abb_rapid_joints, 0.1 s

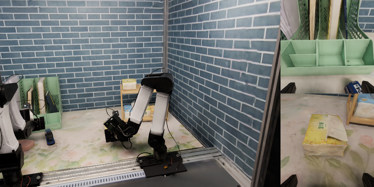R joints 66 81 12 27 55 33, 228 -135 53, 92 5 -39, 8 -100 6, 92. L joints -1 87 13 62 -5 -2, 367 314 105, 97 7 -22, 8 -100 1, 93. Camera -765 -41 581, 93 -21 -30, -23 -97 -1
T_ROB_R: MoveAbsJ [66.1,81.4,12.0,27.3,55.1,32.9], vmax, fine, tool0;
T_ROB_R: g_MoveTo 92.0;
T_ROB_L: MoveAbsJ [-1.4,87.3,12.8,62.0,-4.9,-1.6], vmax, fine, tool0;
T_ROB_L: g_MoveTo 92.8;

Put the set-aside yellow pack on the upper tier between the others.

T_ROB_R: MoveAbsJ [63.8,82.8,13.6,33.2,53.2,29.7], vmax, fine, tool0;
T_ROB_R: g_MoveTo 92.8;
